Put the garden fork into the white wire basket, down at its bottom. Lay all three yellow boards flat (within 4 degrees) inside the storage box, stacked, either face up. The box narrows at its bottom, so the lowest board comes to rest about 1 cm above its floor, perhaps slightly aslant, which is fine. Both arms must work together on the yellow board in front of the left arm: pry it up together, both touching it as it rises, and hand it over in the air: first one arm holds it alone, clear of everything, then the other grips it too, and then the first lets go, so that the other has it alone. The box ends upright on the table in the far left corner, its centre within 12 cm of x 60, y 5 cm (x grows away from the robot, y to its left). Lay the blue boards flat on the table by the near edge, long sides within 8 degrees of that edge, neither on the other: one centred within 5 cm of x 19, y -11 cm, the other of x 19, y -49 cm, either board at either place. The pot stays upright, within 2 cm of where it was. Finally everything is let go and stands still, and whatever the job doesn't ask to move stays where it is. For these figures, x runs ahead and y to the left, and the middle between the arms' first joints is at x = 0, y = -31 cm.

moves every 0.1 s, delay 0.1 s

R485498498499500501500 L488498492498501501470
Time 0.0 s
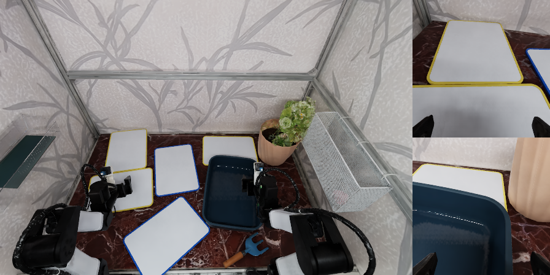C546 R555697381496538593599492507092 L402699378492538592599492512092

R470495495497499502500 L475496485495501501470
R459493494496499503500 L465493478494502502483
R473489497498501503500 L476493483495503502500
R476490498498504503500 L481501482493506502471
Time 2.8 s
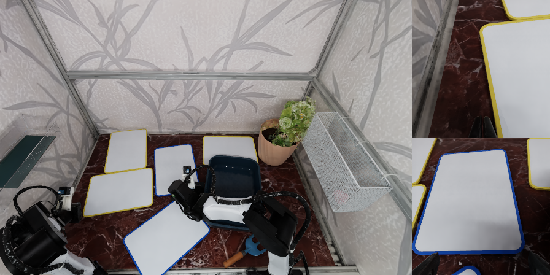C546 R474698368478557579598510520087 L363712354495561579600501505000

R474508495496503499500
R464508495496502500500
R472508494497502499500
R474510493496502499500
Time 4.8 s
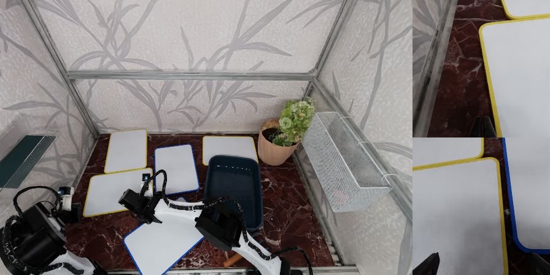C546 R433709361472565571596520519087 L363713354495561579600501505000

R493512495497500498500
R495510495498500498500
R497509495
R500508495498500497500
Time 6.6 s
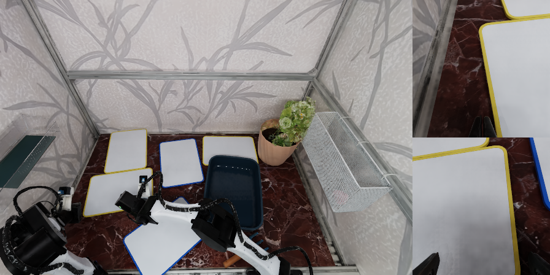C546 R431712362473567569596519519087 L363713354495561579600501505000

R501506522 L500505498
R498509519501499500500 L500510498
R498511515 L501514498
R499507511501499499500 L502513497
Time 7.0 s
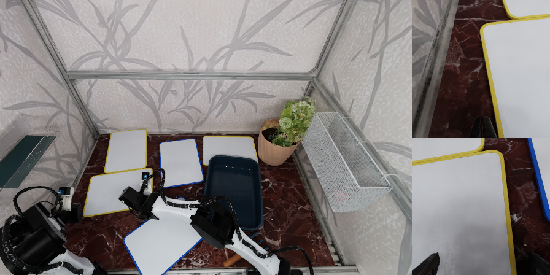C546 R431715366474568569596519518087 L362714354495561579600501505000

R499505507 L502512497
R499504507 L501510498
R500507507 L502512498
R500509506 L502513497
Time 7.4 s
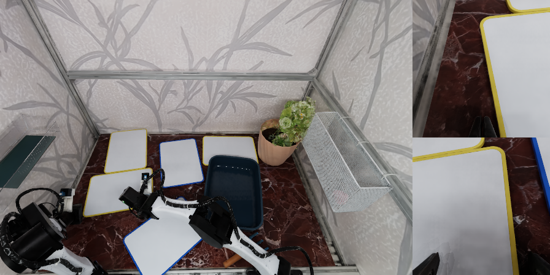C546 R431717367474568569596519518087 L362716354495561579600501505000

R501512506 L502513497
R502513505 L502511497
R503514505 L504511496
R503514504 L505512494497499498500
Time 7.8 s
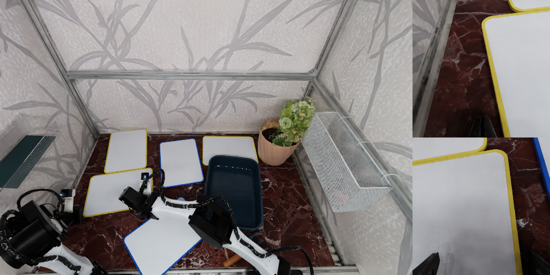C546 R430716367472566570596520519087 L362718355494559581600503505000

R504514503 L506512493497499498500
R504514503 L506511493497499497500
R505514503 L506511493497499497500
R505514503 L506512493496499497500
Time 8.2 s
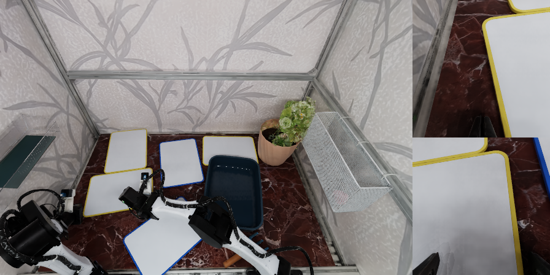C546 R430716368472566570596521519087 L361718355494558581600504505000

R505514502 L506511493496500497500
R506514502499499497500 L506511493496500497500
R506514501498499497500 L506511493496499496500
R507513500498500497500 L506511494496499496500
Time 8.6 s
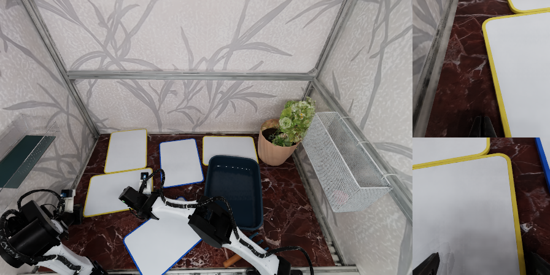C546 R429716368471564571596521520087 L362718355493558581600505505000

R507513499498500496500 L506511494496499496500
R508513498498500496500 L506511494496499496500
R508513498497500496500 L506511494496500496500
R506512498497501497500 L513511495495500496500
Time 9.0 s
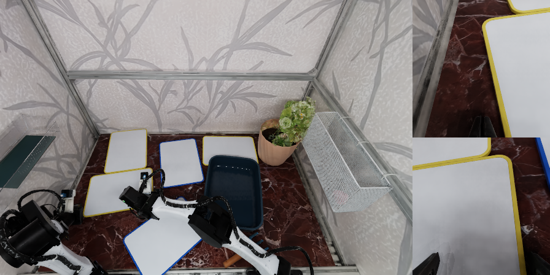C546 R429716369471564571596521521087 L362718355493557582600505505000

R505511497497501497500 L521510496495500496500
R503510497497501498500 L527510498495499495500
R502510497497501498500 L532509499496500495500
R500509496497501499500 L534509499496500494500
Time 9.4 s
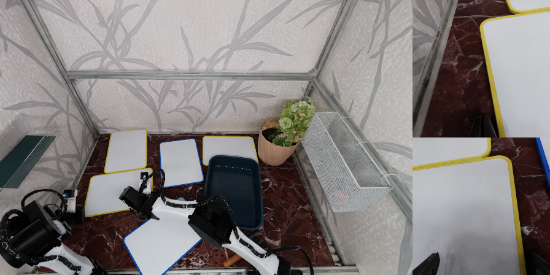C546 R429716369471563572596521520087 L365717355491557582600507506000

R499509495496500499500 L534509499496500493500
R497507494496500500500 L529509497495500492500
R495507492495499501500 L527509497496502491500
R493501492495499503500 L526510497496504490500
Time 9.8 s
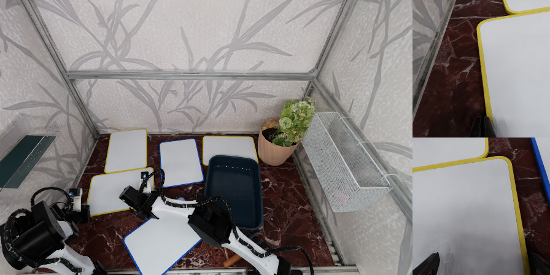C546 R429717370473564572596519519087 L366717356485558580599511511000

R492495491495499505500 L526510497497505490500
R492485491495499507500 L526510497497506490500
R492474491495498509500 L526509497497506490500
R492475491495498509500 L526509497497506490500
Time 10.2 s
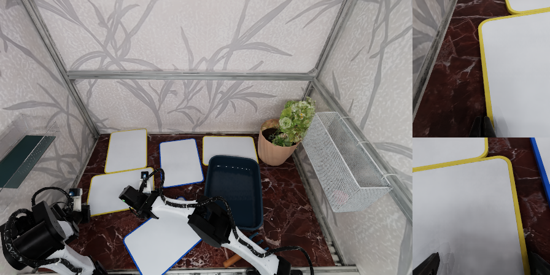C546 R429717370473564572596520519087 L366717356484558580599510512000

R492467491495498511500 L526509497497506490500
R492461491496498511500 L526509497497506490500
R491456490496499512500 L526509497497506490500
R490456491498499511500 L525509497497506490500
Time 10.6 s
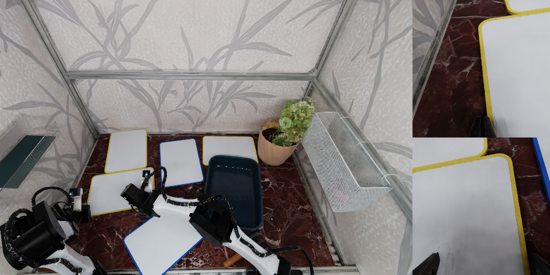C546 R430716370471566569595523518087 L367717356485558580599510511000

R490453491499499511500 L525509497497506490500
R490450492501499511500 L524509497497506491500
R490447492501499511500 L524509496497506491500
R489444493502499512500 L524509496497505491500
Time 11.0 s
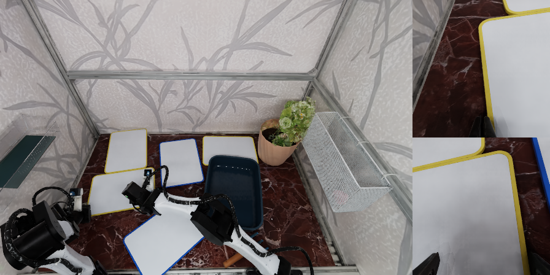C546 R431716370470568567595526517087 L367717356486558580599510511000

R488442494502499512500 L523509496497505491500
R487439494503499513500 L523509496497505491500
R486438495504500513500 L522509496497505491500
R486438496505500513500 L522509496497505491500
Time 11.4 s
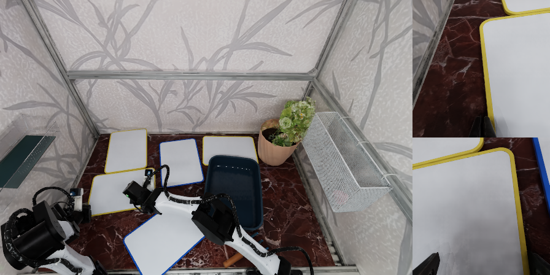C546 R431716369469570564595527517087 L368717356486558581599509511000

R486438497505500513500 L522509496497505491500
R485438497505500513500 L522509496497505491500
R485438497506500513500 L521509496496505491500
R483438497506499513500 L518509496496504492500
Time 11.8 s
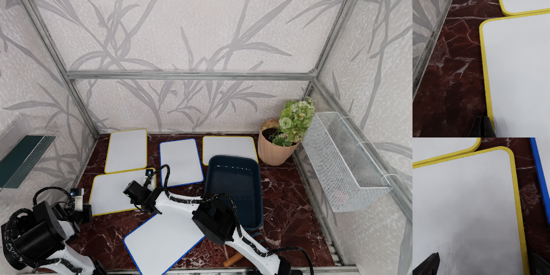C546 R432716369470571564595526516087 L369717356487557581599508510000

R482438496506499514500 L517509496496504493500
R482440496506499514500 L516509496496504493500
R482446496506499513500 L516509496497504493500
R483459495505498511500 L515509496497504493500
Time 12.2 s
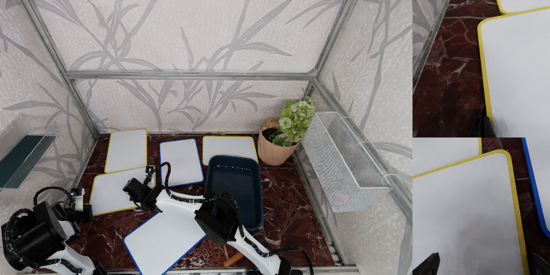C546 R432706370468567567594530515087 L369717356488558581599508509000

R484476494503497508500 L515509496497503493500
R486493494501497505500 L515509496497503493500
R487502493499497503500 L515509496497503493500
R488504493499497502500 L515509496497503493500
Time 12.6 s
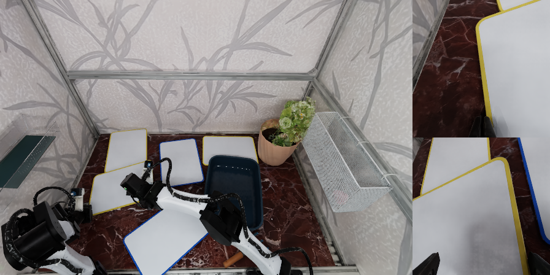C546 R431699371466563569593534515087 L369717356488558581599507509000

R488504493499497502500 L515509496496504493500
R486499493498497505500 L515509496496504493500
R484493492498496507500 L515509496497503494500
R482488492498496509500 L515509496497504493500
R480483491497496511500 L515509496497504493500
R479477491497496513500 L515509496497504493500
R477473491497496515500 L515509496497504494500
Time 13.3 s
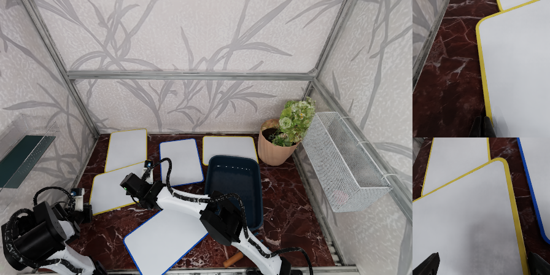C546 R431698371465562570592536514087 L369717356488558581599508510000

R477472490496495519500 L515509496497504494500
R477474489495494522500 L515509496497504493500
R478478489494493524500 L515509496497504493500
R480486489493492523500 L516509496497504493500
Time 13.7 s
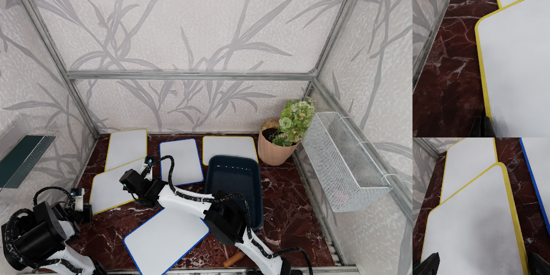C546 R429687371457555571586549513087 L369717356488558581599508510000

R482494490492492522500 L516509496497504493500
R483500490491492521500 L515509496497504493500
R484503489491492521500 L515509496497504493500
R484503488491491521500 L515509496497504493500
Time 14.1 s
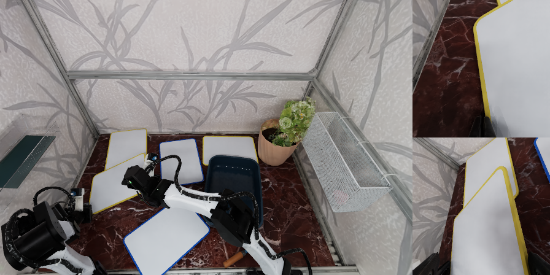C546 R428681371448548571576563513087 L369717356488558581599508510000

R484507486491490516500 L516509496497504493500
R484507486491490516500 L516509496497504493500
R485510485491490516500 L516509496497504493500
R487515484491490513500 L516509496497504493500
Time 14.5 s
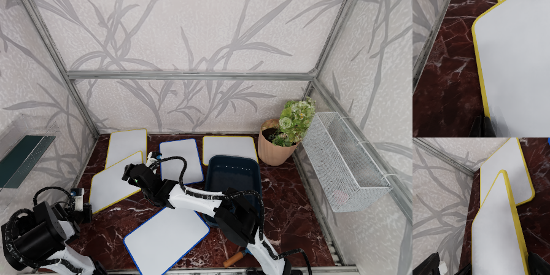C546 R428675372440536571561578512087 L369717356488558581599508510000

R487518485490489513500 L516509496497504493500
R488519485490489514500 L516509496497504493500
R489523484490489511500 L516509496497504493500
R489528484490489505500 L516509496497504493500
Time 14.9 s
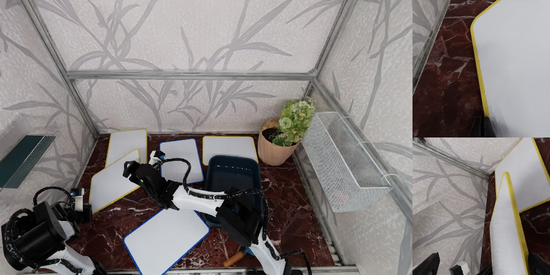C546 R428670372433526570546588512087 L369717356487558581599508510000

R489531484491489500500 L516509496497504493500
R489535483491489496500 L516509496497504493500
R491539484491490494500 L516509496497504493500
R492543484491490492500 L516509496497504493500
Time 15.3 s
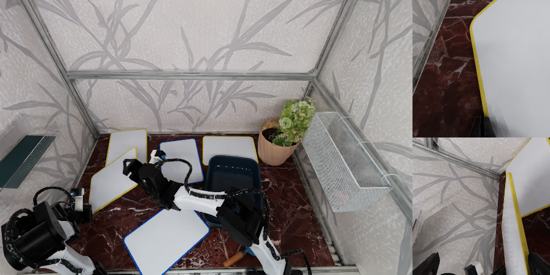C546 R426667372431520569539591513087 L369717356487558581599508510000

R493544484491490491500 L516509496497504493500
R493545485490491491500 L516509496497504493500
R494546485490491491500 L516509496497504493500
R494546485490491490500 L516509496497504493500
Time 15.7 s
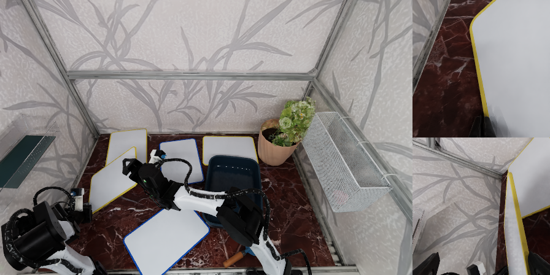C546 R426666372430519569538591513087 L369717356487558581599508510000

R494546485490491490500 L516509496497504493500
R495558485491491484500 L516509496497504493500
R497569486492492477500 L516509496497504493500
R498579486493492471500 L516509496497504493500
R498578486492492473500 L516509496497504493500
R498573487492493477500 L516509496497504493500
R498581487492494474500 L516509496497504493500
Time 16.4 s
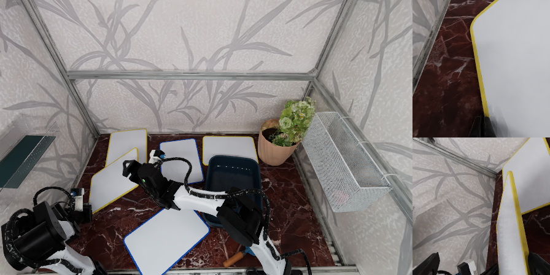C546 R427669372432525568547587515087 L369717356487558581599508510000

R498578487492495476500 L516509496497504493500
R497575487491495479500 L516509496497504493500
R498580486492494476500 L516509496497504493500
R496575485492494478500 L516509496497504493500
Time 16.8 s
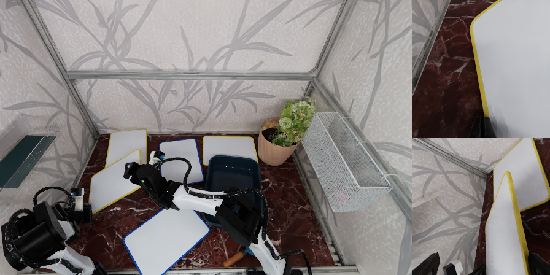C546 R428674373435530570555582515087 L369717356487558581599508510000

R495571484491493480500 L516509496497504493500
R495575483492493477500 L516509496497504493500
R495580483493493474500 L516509496497504493500
R494575483493493476500 L516509496497504493500
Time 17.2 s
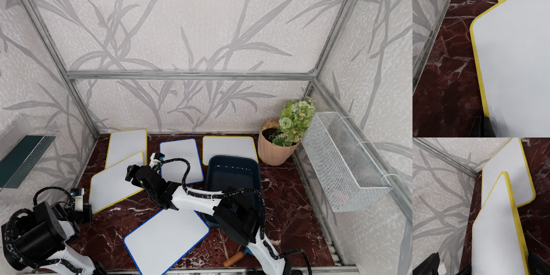C546 R429680374441537571564575515087 L369717356487558581599508510000

R495578481493493474500 L516509496497504493500
R495576479493492473500 L516509496497504493500
R494574479495492472500 L515508496497504493500
R494570479495492474500 L513508495497504493500
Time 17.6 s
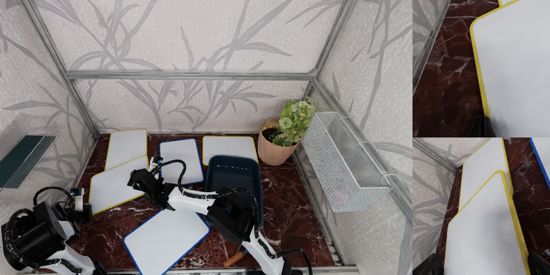C546 R426691371444547569575565516087 L370717356489558581599506509000

R510569492497497473500 L507507494496503494500
R524566510499502472500 L502506494496502496500
R531562519500505473500 L498505493496501496500
R532560520501506472500 L496505493496501497500
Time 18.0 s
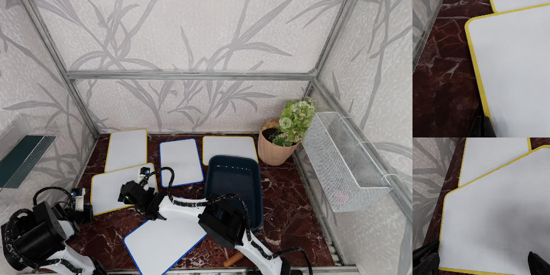C546 R421699363444553564579557522087 L371717356492558581600504507000

R533560519501506472500 L494504493496501498500
R535557518501506471500 L491502493496500499500
R539554517501506471500 L488500493496499500500
R545547518501506473500 L484496493496498501500
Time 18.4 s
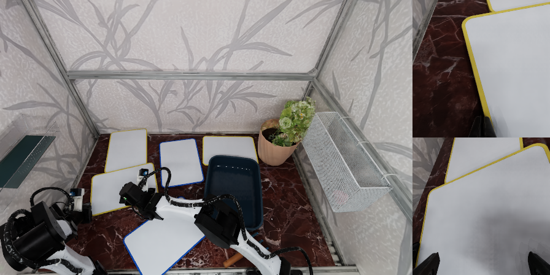C546 R422704364450557565585548523087 L371717356497558581600500504000

R548542518501506475500 L482494493497497502500
R546539517501506478500 L481493494497497503500
R547535516500506479500 L482492495498497504500
R546527518500506481500 L481490497499497505500
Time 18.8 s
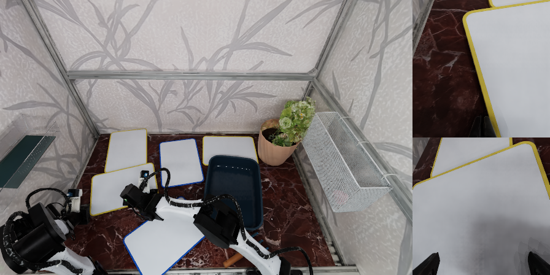C546 R426710364456561566589538524087 L370718354500561579600496503000

R544520519500506483500 L481489498500497506500
R543514519501506485500 L480488500500497507500
R542511519501506485500 L479486501501497507500
R541512518501506485500 L478485502501497508500
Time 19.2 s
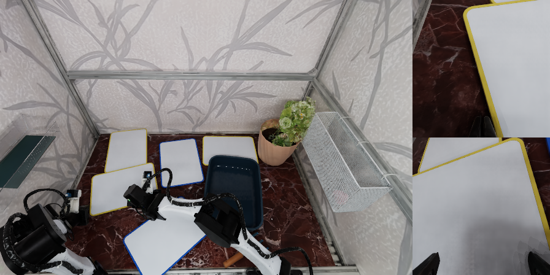C546 R429710365458563566591535523087 L370718353501562578600494503000

R540513518501506486500 L477484502502497508500
R539517517501506485500 L478484503502497509500
R536518516501506486500 L478484504503498509500
R533518516501506486500 L478484505503498509500
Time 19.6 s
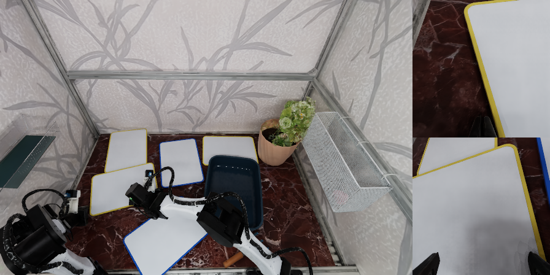C546 R431709366459563566591534524087 L370718352502564577600493504000

R533518516500506487500 L478484506503498509500
R533517516500506487500 L478484506504497510500
R533517516500505487500 L480485507504498510500
R530516513500505488500 L484485507504499508500
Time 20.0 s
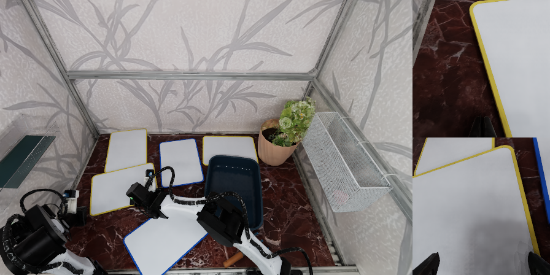C546 R434710368462563568592531522087 L368717351499565576600495505000

R521512508500503491500 L488487508505500507500
R510507501500501494500 L492490506504500505500
R502503497 L497495503502500502500
R499502497
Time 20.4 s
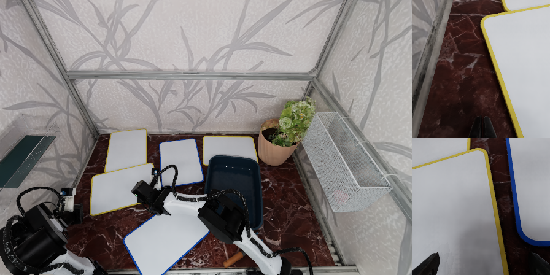C546 R440713371470566569595523519087 L364714353495562579600501506000

R498501498
R498500499
R498500499
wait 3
R494500505500498500500 L504500501500498500500
R490499510500496500500 L506499502500496500500
R487499513500494499500 L509500502499494499500
